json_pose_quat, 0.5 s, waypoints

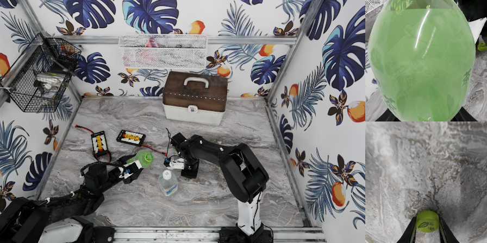R 262 -95 15, -1 -1 -100, 98 -20 -1, 29. L 271 123 118, 68 -69 -23, -68 -49 -54, 57. Camera -122 -60 885, 62 0 -78, 0 -100 0
{"right": {"position": [0.262, -0.095, 0.015], "rotation": [0.003, 0.773, 0.634, -0.007], "gripper": 0.029}, "left": {"position": [0.271, 0.123, 0.118], "rotation": [0.061, 0.604, -0.500, 0.618], "gripper": 0.057}}

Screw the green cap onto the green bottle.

{"right": {"position": [0.262, -0.095, 0.041], "rotation": [-0.001, 0.774, 0.633, -0.008], "gripper": 0.027}, "left": {"rotation": [0.060, 0.604, -0.501, 0.617], "gripper": 0.017}}
